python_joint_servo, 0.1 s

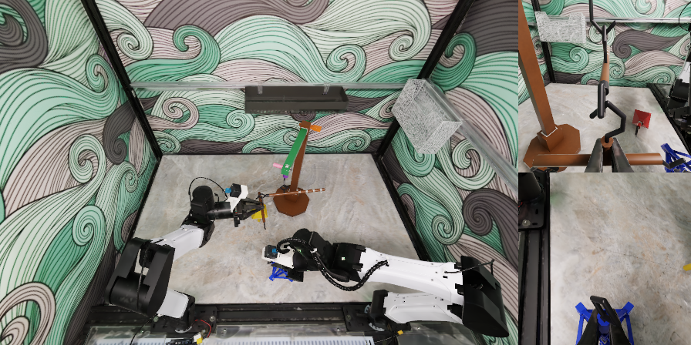R joints 64 71 42 -17 -8 -17, 133 18 131, 20 68 -70, 98 -15 13, 10. L joints -15 84 34 47 67 1, 281 64 229, 13 -99 -1, -99 -13 0, 10. Camera -135 75 876, 65 -1 -76, -1 -100 1
right.servo_j([1.117, 1.239, 0.738, -0.289, -0.133, -0.296])
right.gripper.move(0.010)
left.servo_j([-0.268, 1.462, 0.599, 0.827, 1.165, 0.024])
left.gripper.move(0.010)

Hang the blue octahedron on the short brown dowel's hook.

right.servo_j([1.141, 1.131, 0.615, -0.001, -0.012, -0.109])
right.gripper.move(0.000)
left.servo_j([-0.273, 1.461, 0.598, 0.826, 1.169, 0.025])
left.gripper.move(0.000)
